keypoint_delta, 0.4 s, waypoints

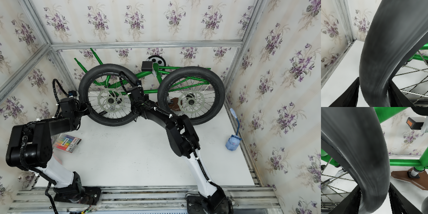R -124 665 680, -9 47 88, 100 2 10, 56. L -451 687 634, -9 43 90, 97 -17 18, 56. Camera 840, 0 74 67, 100 0 0

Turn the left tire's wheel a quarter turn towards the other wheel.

R495531488530467515446488501 L499435519456492500533456522
